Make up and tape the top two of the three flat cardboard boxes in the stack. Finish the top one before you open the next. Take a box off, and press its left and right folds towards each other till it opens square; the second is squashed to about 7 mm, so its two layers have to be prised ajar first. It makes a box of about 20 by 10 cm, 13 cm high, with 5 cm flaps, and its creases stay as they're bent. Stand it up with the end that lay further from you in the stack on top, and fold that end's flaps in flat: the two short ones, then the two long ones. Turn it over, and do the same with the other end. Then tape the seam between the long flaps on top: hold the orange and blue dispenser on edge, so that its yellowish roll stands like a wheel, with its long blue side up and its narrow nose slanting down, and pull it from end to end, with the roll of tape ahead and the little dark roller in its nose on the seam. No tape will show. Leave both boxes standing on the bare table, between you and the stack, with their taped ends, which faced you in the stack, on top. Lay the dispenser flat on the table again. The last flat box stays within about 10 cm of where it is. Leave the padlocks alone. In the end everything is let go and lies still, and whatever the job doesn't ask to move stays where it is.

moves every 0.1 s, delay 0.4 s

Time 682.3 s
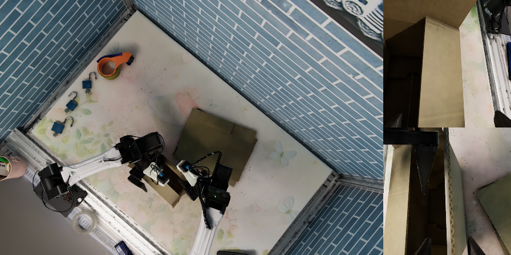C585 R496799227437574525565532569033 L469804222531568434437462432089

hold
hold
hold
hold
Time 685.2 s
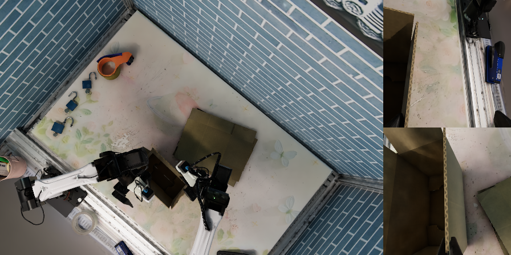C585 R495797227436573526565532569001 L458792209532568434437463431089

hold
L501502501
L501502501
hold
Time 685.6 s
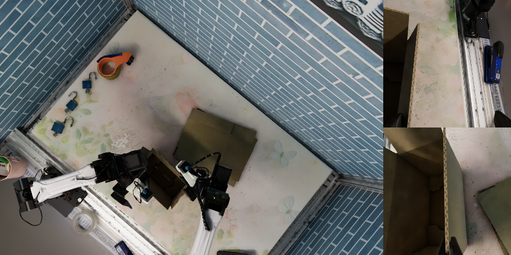C585 R495797227436573526565532569001 L457792209532568434437464432089

hold
hold
hold
R500501500499500500527 L499501500499501501500
R500501499499500500527 L498501500
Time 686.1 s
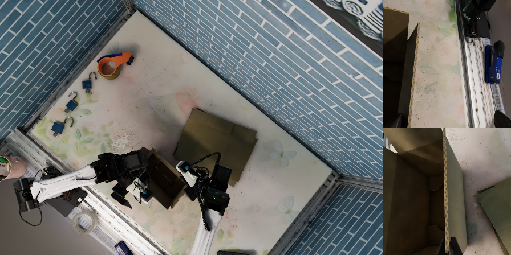C585 R495797227436573526565532569001 L457792209532568434437464431089

R506491497499500497518 L498496504499501503500
R512482495500499494500 L498491508499502504500
R514482497499499494500 L500483512500501504500
R515491499496500495500 L500480514501501502500
R516494500497501496500 L499480516502501500500
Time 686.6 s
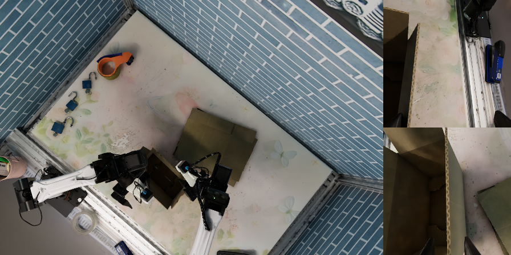C585 R495797227436573526564532570027 L457792209532568435437464431089

R516492502500501495500 L500481517502502498500
R511481494510502494500 L498486528506501492500
R506473487519502494500 L496491538510501485500
R502474473522503494500 L492496550513499481500
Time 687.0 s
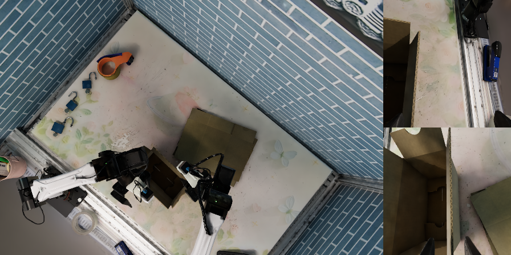C585 R497790228439574528565526572027 L458786211532569435436465432089

R502470470525504493500 L489496555515499478500
R501475471525503494500 L489495554514500477460
R501484472523503495500 L490496552511501477460
R501495475517502498500 L489507543504501484460
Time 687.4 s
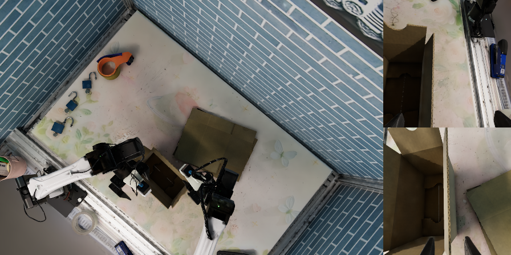C585 R500788224442575532567521572027 L458782220538570439434475429089

R502501478513501500500 L488515534497502491474
R503503485511500501500 L489515525494502493483
R503505487509499502500 L491514520492502495500
R502503490507499502500 L491509515494502495500
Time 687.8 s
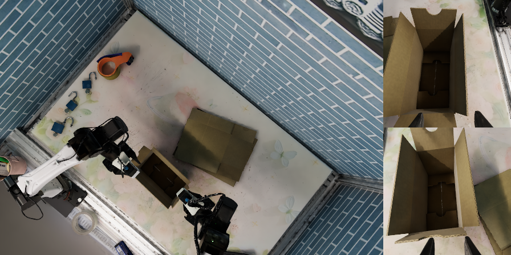C585 R499783211447570548570504571027 L453782238554569451435497424046

R501501492506500502500 L493503512496502495500
R499499494505500501500 L495500508497501495500
R498498495504500502500 L496499506496500496500
R498497497504500501500 L498499503495500497500
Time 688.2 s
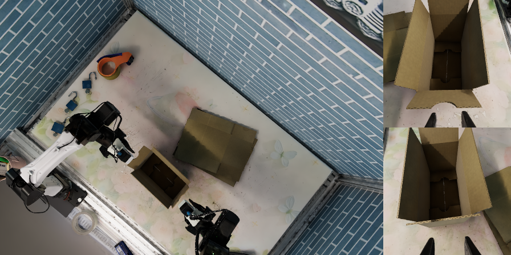C585 R500786204447566553571501570027 L449787248558566452435501424025

R498498497503500501500 L499499501494499498500
R498497498503500501500 L500499500494500498500
R498496499503500501500 L501499499494499499500
R499496500503501501500 L501499499494499499500
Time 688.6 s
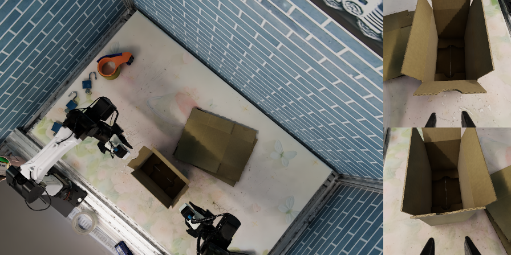C585 R500788201446564554571501570027 L447788252559565453435505424025

R499496499 L501499499493499499500
R499496500 L500499499494499499500
R499496500 L500499499496500499500
R500497500 L500498499
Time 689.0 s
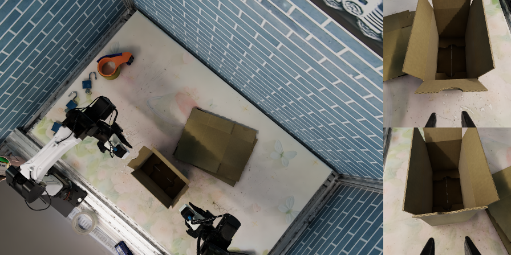C585 R500788201445564554571501570027 L447788252560565453435506424025

L500498499
hold
hold
hold
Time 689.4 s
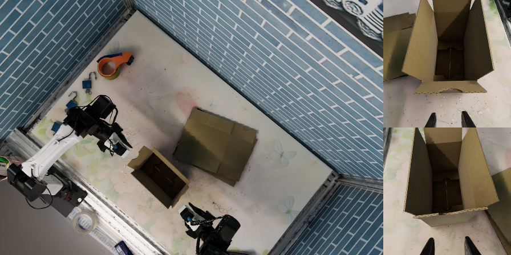C585 R500787201445563555571500570027 L447788252560562451436502424025

hold
R499506504 L507509503503499498500
R499512509502501499500 L514518505505499496500
R499529512499503499500 L516532501503499498500
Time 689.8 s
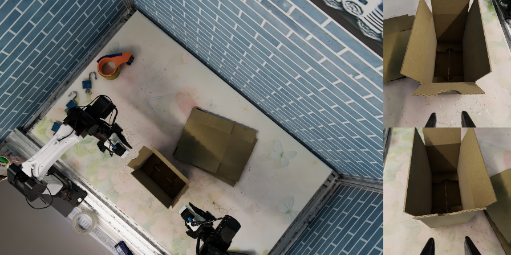C585 R500787201445562556571500570027 L447788251561562450435502424025

R500543514496504499500 L515541496501499499500
R492532519496503498500 L521516489502499498500
R487518524496503497500 L526488487504498496500
R484506528499503496500 L536475484506497494500
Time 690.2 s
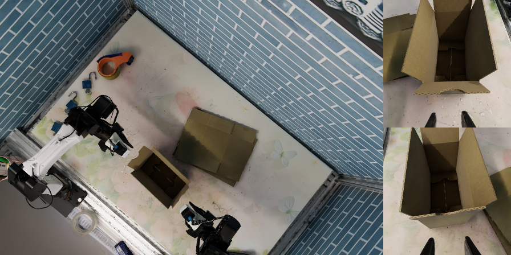C585 R500790201446562557573500569027 L448791252562562451436503423025

R485504528500503496500 L540474480508496494500
R486510528501503496500 L537495480506497497500
R485517527501503496500 L532518482504497501500
R487528522500502497500 L521534489502496503500
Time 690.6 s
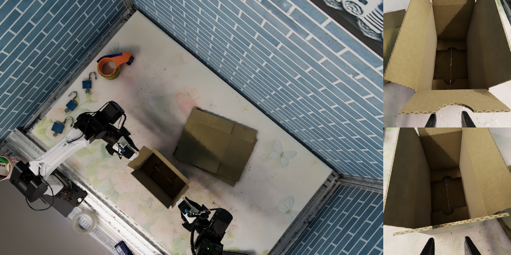C585 R495798205445562555573504568027 L453797248561561450436502424025

R490535517499502497500 L515541493503497503500
R496532509497502496500 L508533498502495505500
R500527502496501495500 L504524501501493507500
R501499499498498489500 L502493502493481515500
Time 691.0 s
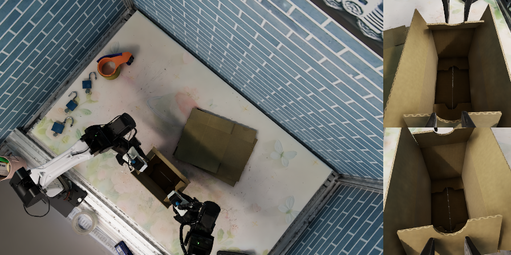C585 R488799211445562556573503568027 L463796239562560449434504425025

R499480496498494483500 L502469502486470524500
R497468496499492480500 L504462502481463531500
R497458497501490479500 L506461502480461533500
R498459499503493480472 L504465503480463532475
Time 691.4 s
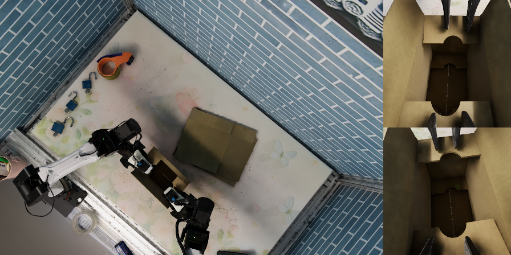C585 R485805213445562556573503569027 L464804237560561449437496422025

R498464500502495481472 L503468504481465530475
R484481493501501486490 L520480515489477520492
R471492487502506491500 L536493523496488512500
R465500481502507495500 L541504526501494507500
